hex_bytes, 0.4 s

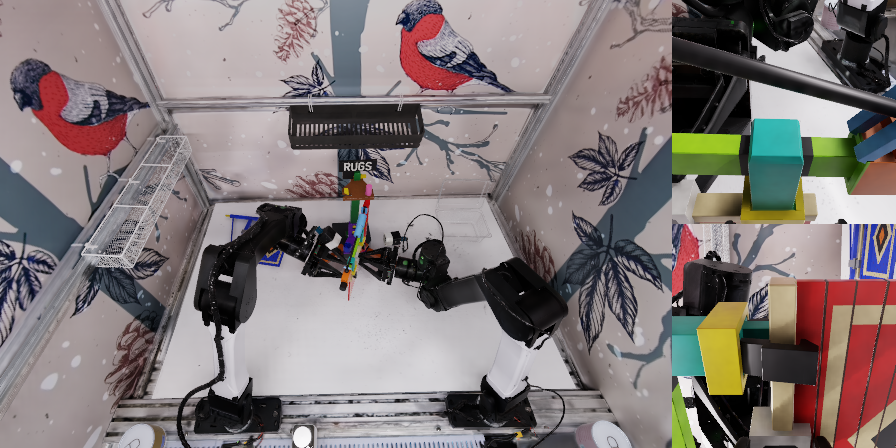R 69 701 468, -96 2 28, 2 100 -1, 25. L 7 681 427, 89 33 -31, -31 -7 -95, 38. Camera 876, -1 76 65, 100 1 0

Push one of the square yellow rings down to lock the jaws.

800800800800800800FFF8087F68877FA7F87FD915
